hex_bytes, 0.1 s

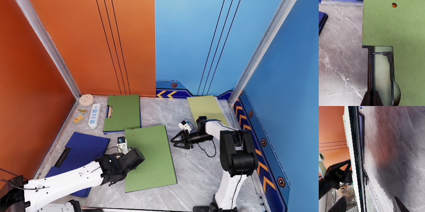R 89 729 370, -93 35 -9, 34 94 2, 55. L -152 724 285, -6 80 60, 99 -5 15, 6. Camera 835, 1 76 65, 100 -1 0

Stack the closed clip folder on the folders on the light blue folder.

80080080080080080067E80F8057FF7F880F7F7FFF
